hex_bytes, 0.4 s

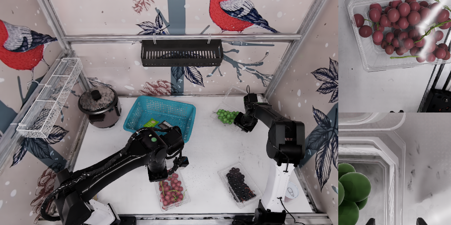R 389 850 592, -1 96 26, 78 17 -61, 35. L -48 705 268, 0 100 1, 18 1 -98, 0. Camera 885, -1 77 64, 100 1 0

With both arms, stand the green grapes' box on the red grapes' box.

8008008008048068009E8800800800800800800FFF
